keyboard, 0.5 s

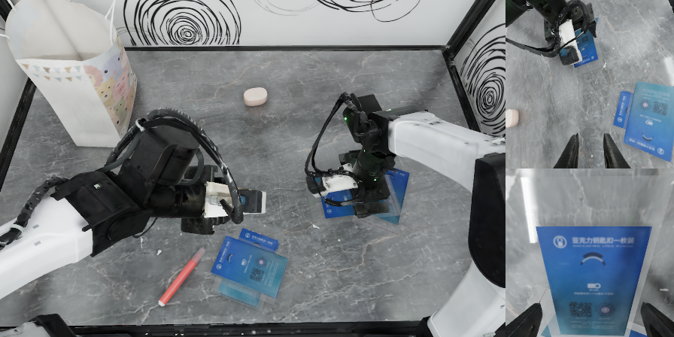R 233 695 308, 4 100 -3, -12 4 99, 91. L -19 553 229, 69 69 24, -4 37 -93, 24. Camera 721, 1 88 47, 100 -1 0

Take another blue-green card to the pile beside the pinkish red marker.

R> f5
